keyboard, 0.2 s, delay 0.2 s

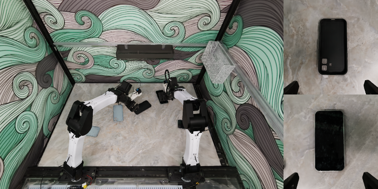R 192 802 655, -12 85 51, 97 0 22, 93. L -54 784 571, 42 85 31, 60 -1 -80, 93. Camera 883, 0 76 65, 100 0 0

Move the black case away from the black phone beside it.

L> d16 f16 w10 i1 l1
